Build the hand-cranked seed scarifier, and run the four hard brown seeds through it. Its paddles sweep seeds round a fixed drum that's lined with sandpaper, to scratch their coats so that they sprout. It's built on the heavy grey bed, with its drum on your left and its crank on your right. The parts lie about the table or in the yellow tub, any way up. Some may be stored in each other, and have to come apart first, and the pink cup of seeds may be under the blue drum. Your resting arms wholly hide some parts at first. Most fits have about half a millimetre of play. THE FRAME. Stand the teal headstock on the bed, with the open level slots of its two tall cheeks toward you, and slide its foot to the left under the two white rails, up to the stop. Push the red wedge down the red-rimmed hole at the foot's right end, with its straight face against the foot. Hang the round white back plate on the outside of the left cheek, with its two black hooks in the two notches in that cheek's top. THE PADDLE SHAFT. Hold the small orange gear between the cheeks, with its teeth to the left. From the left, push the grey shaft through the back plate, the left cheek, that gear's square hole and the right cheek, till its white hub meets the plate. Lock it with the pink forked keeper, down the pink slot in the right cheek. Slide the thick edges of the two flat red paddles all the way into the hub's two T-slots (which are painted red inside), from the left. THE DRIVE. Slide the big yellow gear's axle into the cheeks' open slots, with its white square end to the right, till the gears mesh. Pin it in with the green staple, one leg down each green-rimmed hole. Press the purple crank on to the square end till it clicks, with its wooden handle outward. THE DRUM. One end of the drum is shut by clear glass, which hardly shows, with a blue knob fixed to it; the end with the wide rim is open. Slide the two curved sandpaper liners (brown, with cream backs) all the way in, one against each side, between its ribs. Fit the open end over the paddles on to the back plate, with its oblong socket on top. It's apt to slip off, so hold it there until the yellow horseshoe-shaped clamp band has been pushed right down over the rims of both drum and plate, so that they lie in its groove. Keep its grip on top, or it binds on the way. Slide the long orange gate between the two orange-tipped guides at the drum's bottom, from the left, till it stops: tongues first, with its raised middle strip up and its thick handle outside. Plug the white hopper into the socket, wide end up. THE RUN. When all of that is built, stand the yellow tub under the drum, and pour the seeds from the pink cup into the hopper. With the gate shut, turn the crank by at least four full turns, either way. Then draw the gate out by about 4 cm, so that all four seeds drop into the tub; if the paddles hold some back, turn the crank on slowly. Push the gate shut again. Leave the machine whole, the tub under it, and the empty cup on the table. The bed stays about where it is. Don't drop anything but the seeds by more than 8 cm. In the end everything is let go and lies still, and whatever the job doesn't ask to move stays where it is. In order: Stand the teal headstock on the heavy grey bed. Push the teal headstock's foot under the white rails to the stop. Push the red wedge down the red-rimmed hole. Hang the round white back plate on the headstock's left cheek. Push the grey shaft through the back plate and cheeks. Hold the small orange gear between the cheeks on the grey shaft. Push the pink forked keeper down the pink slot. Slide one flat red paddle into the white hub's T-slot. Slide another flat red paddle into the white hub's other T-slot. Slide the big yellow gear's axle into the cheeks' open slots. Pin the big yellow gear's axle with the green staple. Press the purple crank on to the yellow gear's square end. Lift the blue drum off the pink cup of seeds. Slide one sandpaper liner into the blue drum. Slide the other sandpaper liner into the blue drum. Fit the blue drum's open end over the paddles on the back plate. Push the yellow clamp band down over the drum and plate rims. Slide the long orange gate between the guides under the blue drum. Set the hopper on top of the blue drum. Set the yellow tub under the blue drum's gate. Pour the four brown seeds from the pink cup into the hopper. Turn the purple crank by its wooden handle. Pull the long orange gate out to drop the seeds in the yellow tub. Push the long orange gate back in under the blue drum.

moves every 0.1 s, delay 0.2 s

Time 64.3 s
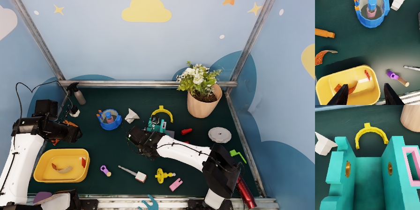C551 R499691356511568573599501483074 L409670343509590542597502475055

R501506497
R499503498
R499502499
hold
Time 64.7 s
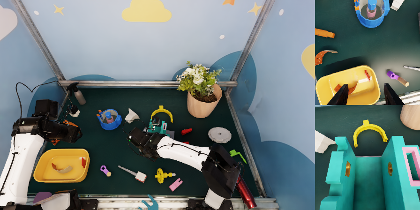C551 R500693355512569572599500483074 L409670343509590542597502475055

hold
hold
hold
hold
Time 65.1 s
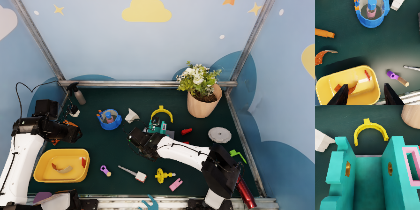C551 R499693355511570571599500484074 L409670343509590542597502475055

R501498500501500499490
R502496501
R501498501
R501500501
R502500501
R501499501
R501498501
R501498501
R501498501
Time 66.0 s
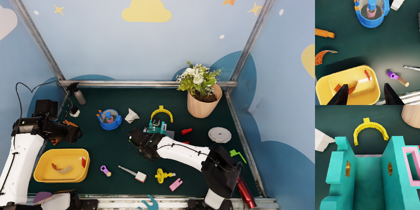C551 R500694355511570571599500484074 L409670343509590542597502475055

R501498501
R501498501
R501498501
R501498501
R501498501
R501498501
R501498501
R501498501
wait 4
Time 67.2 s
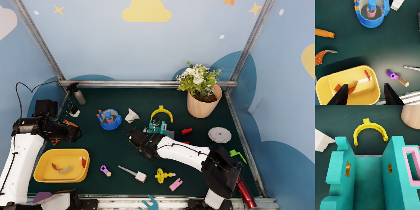C551 R500694355512569571599500484074 L409670343509590542597502475055

R500502500
R500505500
R500506500
R500508499
R500509499
R500508500
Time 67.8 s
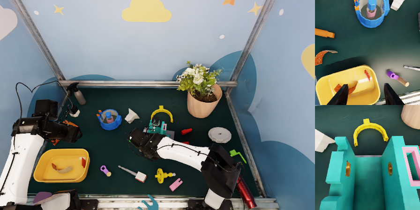C551 R500694355512569572599500484074 L409670343509590542597502475055

R499507499
R499505500
R499505499
R500505499
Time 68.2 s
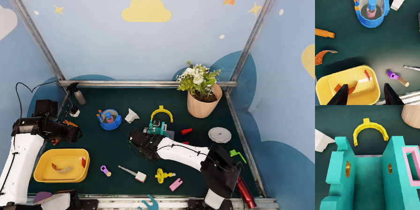C551 R500695355511569572599500484074 L409670343509590542597502475055

R500505499
R500505499
R500505499
R500505499
R500505498
R500505498
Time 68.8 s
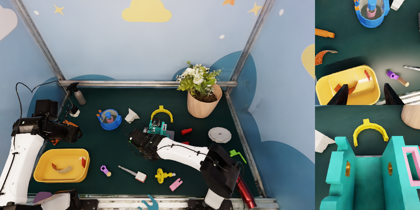C551 R500695355512568572599500484074 L409670343509590542597502475055

R500504498
R500504498
R500504498
R500504498
R500504498
R500500500500500500490
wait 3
R500500500500500500514
R500500500500500500510
R500500500500500500509
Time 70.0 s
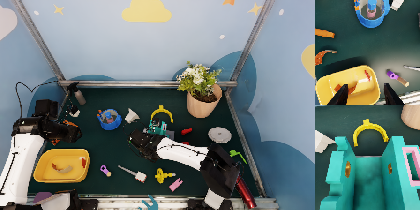C551 R500695355512568573599500484074 L409670343509590542597502475055

hold
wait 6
R499491491
R497482483
R495472474
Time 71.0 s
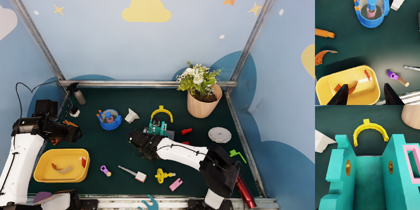C551 R500696355512568572599500484084 L409670343509590542597502475055

R494462471502501503500
R498456469501502504500
R502455467501502503500
R514466472493503504500
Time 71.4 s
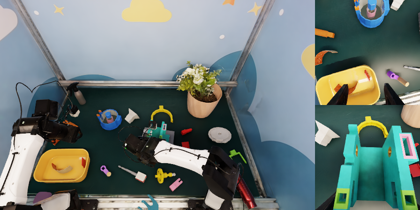C551 R497692349512569572599498486084 L409670343509590542597502475055

R526477476486504505500
R535488480480503508500
R535493481476502511500
R530499482475500513500
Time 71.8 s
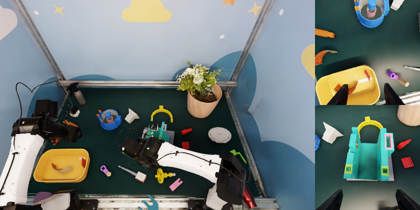C551 R499682340510573568599501485084 L409670343509590542597502475055

R525507481474497513500
R518515484473495513474
R513518487473493514474
R506519492476491517460
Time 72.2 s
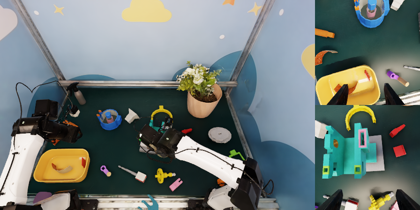C551 R510680338503586551597510478078 L409670343509590542597502475055

R502519495478490520472
R497517498482489524461
R494514501486489527475
R492512503490488529481
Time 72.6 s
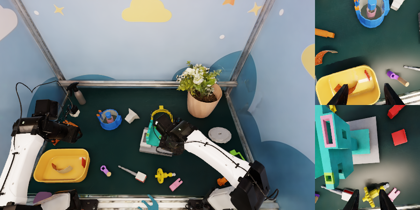C551 R517687338492595529595516475026 L409670343509590542597502475055

R490509505494488531494
R488508509498488533500
R487507511502489534500
R484508516506489534500
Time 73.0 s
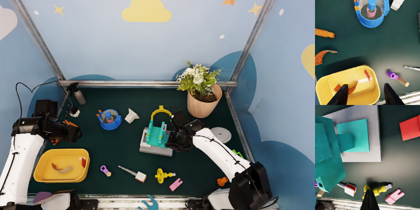C551 R521695339471594515591532473000 L409670343509590542597502475055

R482509521508489534500
R478512528510489534500
R477515532511490533500
R478508526511491527500
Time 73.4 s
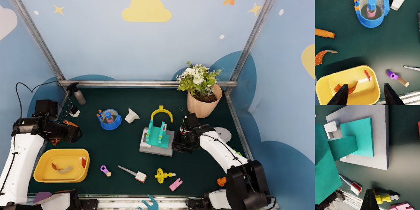C551 R521703343447584513580555475000 L409670343509590542597502475055

R479502525512492524500
R481497525513493522500
R484500523511493520500
R487502518509494518500
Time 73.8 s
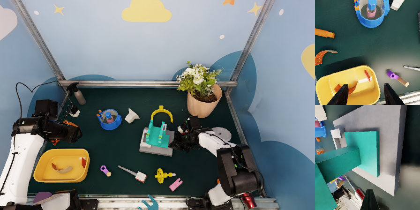C551 R518710350431571514568570480000 L409670343509590542597502475055

R488498515508494515500
R490495512508495514500
R491494510507495512500
R492495509507496512500
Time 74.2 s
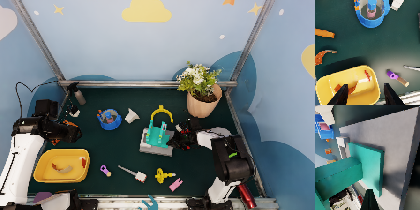C551 R515715355423562515560578484000 L409670343509590542597502475055

R493496507506496511500
R494497507505496511500
R494497506504496511500
R495495504504496509500
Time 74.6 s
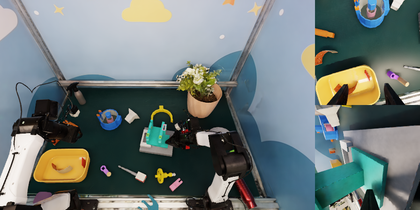C551 R514716357420558516557581487000 L409670343509590542597502475055

R495492503504496508500
R496491501503497507500
R496492501503497507500
R497492501503497506500
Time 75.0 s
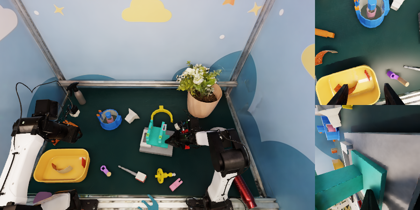C551 R514717359418555516554583489000 L409670343509590542597502475055

R497493500502497506500
R497494499502497505500
R498495499502498504500
R498496499501498502500
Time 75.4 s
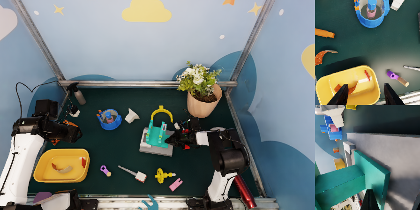C551 R513716359416552516551585490000 L409670343509590542597502475055

hold
hold
hold
hold
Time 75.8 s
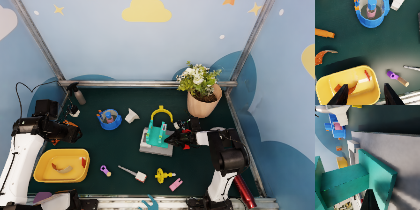C551 R512715359414550515549587493000 L409670343509590542597502475055

R498501500499501500500
R495501501499502500500
R492501501
R493502501
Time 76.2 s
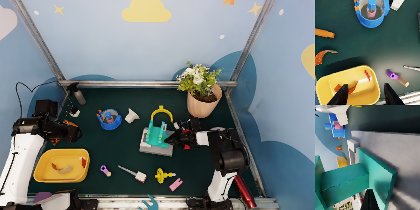C551 R512715359414549515549587493000 L409670343509590542597502475055

R491502500499503499500
R490503500499504498500
R491503501499504498500
R491502503500504498500
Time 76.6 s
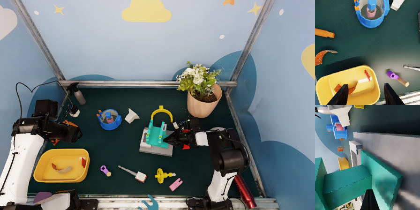C551 R511714359414548516548587492000 L409670343509590542597502475055

R491501505501503498500
R491501504501503498500
R491502503501503498500
R490502504501503498500
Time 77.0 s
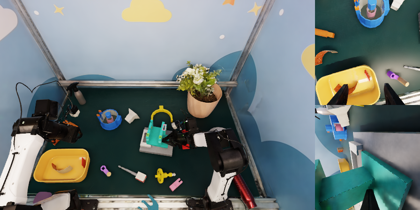C551 R508715359414549517548587490000 L409670343509590542597502475055

R490502503
R490502503
R490503503
R490503504
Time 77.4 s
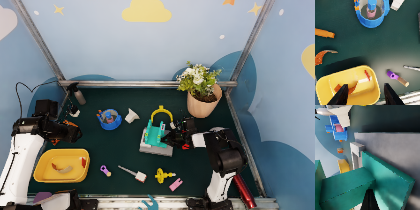C551 R506715360415549518548587490000 L409670343509590542597502475055

R489502504
R488501505
R488500506
R488499507
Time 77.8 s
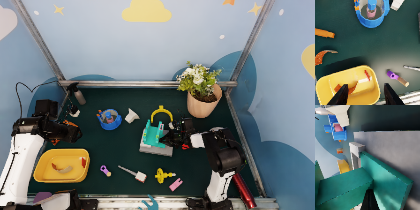C551 R505715360415550517549587489000 L409670343509590542597502475055

R487498508
R488497509
R487497509
R487497509
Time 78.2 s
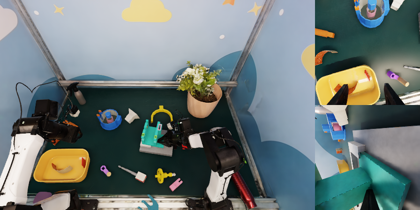C551 R502716359415550517549586489000 L409670343509590542597502475055

R487497509
R487496510502502500500
R486496510502502500500
R487496510503502500500
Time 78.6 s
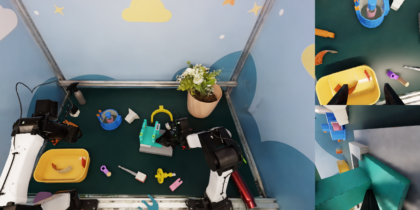C551 R500716360415551516549586488000 L409670343509590542597502475055

R486495510504502500500
R486495509504502500500
R486495510503502500500
R485495510503502500500
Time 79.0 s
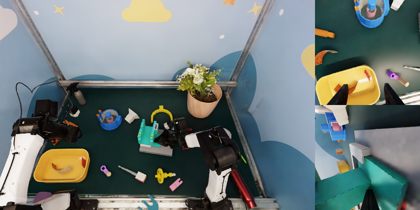C551 R498716360415551516549586488000 L409670343509590542597502475055

R485495510503502500500
R487495510503502500500
R490495509503502500500
R491495508504502500500
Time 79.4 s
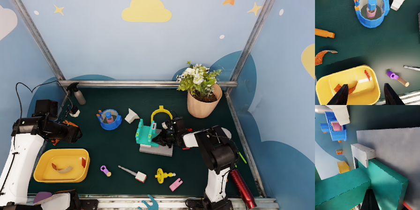C551 R495716361415551516549586488000 L409670343509590542597502475055

R491495508504501500500
R491495508504501500500
R491495508504501500500
R491495508504501500500
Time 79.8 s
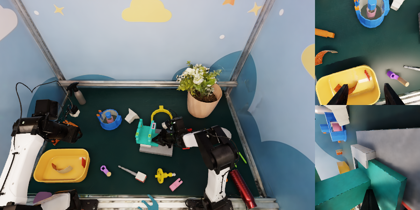C551 R495716361415551516549586487000 L409670343509590542597502475055

R491494508504501501500
R491494507504501501500
R499495505503501500500
R505497503
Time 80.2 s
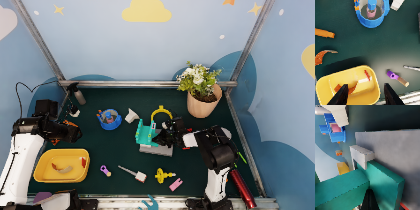C551 R495717361416551517550586486000 L409670343509590542597502475055

R509498502502500500500
R513499500
R514500498500500500500
R514500496
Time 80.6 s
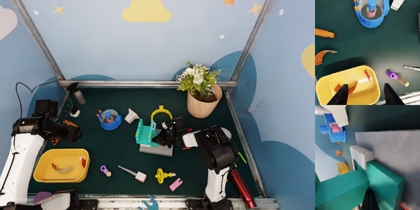C551 R495717361416551517550586487000 L409670343509590542597502475055

R513501493498500499500
R510500492
R509496494501498499500
R509493495504496499500
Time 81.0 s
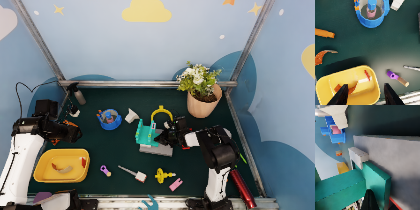C551 R498717362416551517549586487000 L409670343509590542597502475055

R508493495503497499500
R506493496503498499500
R504493497
R504493498
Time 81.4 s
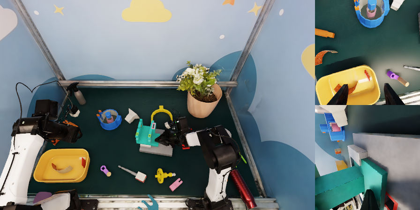C551 R499717361416551516550586490000 L409670343509590542597502475055

R503493499
R503493499
R503494500
R503496500
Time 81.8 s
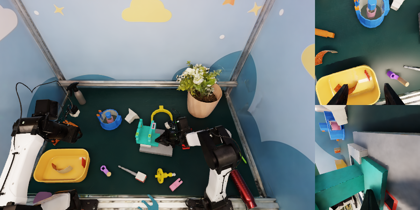C551 R500717361416552515551586491000 L409670343509590542597502475055

R502500499
R501501498
R500502498
hold
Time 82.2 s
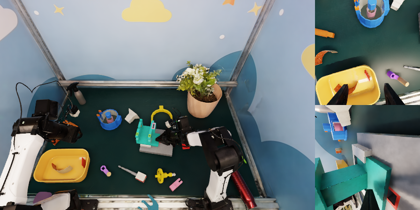C551 R500715361416551516551586492000 L409670343509590542597502475055

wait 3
R495500501
R491500501500499501500
R491500501
R489500502
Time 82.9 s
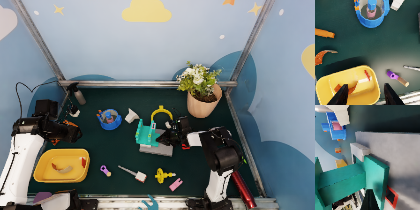C551 R501715361416551516551586491000 L409670343509590542597502475055

R486501503
R485501504500500501500
R484502506500500501500
R485502508
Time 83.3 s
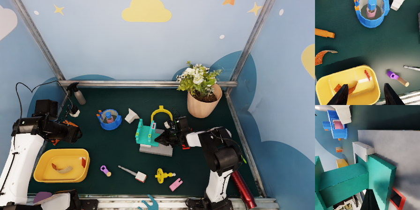C551 R498715360415551515550586492000 L409670343509590542597502475055

R485504509
R487504509
R488504509
R488504509
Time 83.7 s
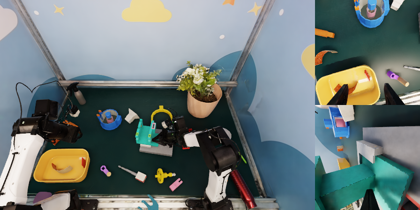C551 R495714360414549514549587493000 L409670343509590542597502475055

R487504509
R487503509
R487503508
R487502508
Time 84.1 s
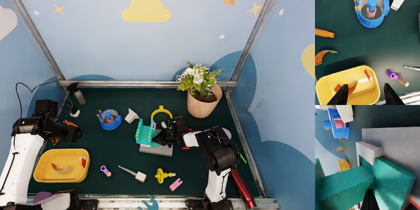C551 R495715360415550515549587491000 L409670343509590542597502475055

R487502508
R487502508
R487502508
R487502508
R487502508
R495501506502500500500
R501501504501500500500
R506501502
R510501501500501500500
R511501499
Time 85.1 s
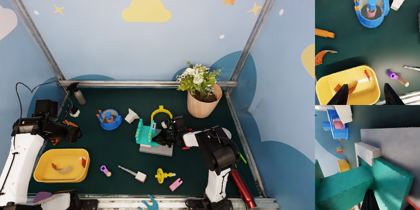C551 R495715360415550515549586490000 L409670343509590542597502475055

R510501498
R508499497
R508498497
R509499497
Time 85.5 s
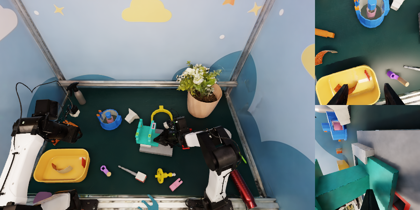C551 R497716360415551516549586489000 L409670343509590542597502475055

R509499498
R506500498
R503500498
R501500498
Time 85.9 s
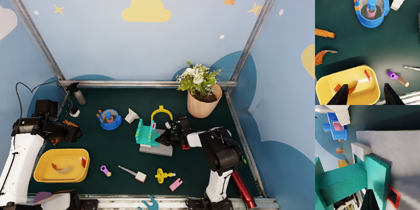C551 R500715360415550516549586490000 L409670343509590542597502475055

R500500498
hold
hold
hold
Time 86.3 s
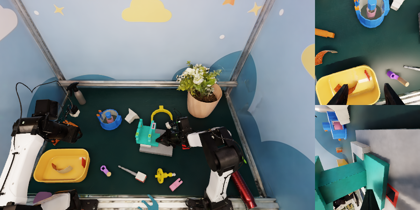C551 R501715360415550515549586490000 L409670343509590542597502475055

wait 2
R497500501
R493500502
R491500502
R489500504501499500500
R486500506
R483500508
R482501511502500500500
